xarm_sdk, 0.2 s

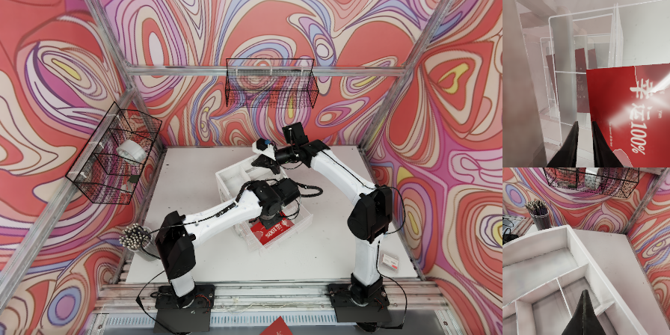R 393 58 268, 5 89 -45, 99 1 13, 0. L 235 20 169, 34 -2 -94, -81 -52 -28, 16. Camera -123 75 879, 63 -1 -77, -1 -100 0
right.set_servo_cartesian([392.6, 57.5, 268.3, 163.8, -62.2, 104.8])
right.set_gripper_position(0)
left.set_servo_cartesian([235.5, 20.4, 169.4, -163.5, -10.7, -60.7])
left.set_gripper_position(147)

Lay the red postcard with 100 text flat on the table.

right.set_servo_cartesian([390.9, 52.3, 239.0, 173.3, -59.3, 95.8])
left.set_servo_cartesian([200.2, 22.2, 164.2, -175.5, -1.3, -60.8])
left.set_gripper_position(522)
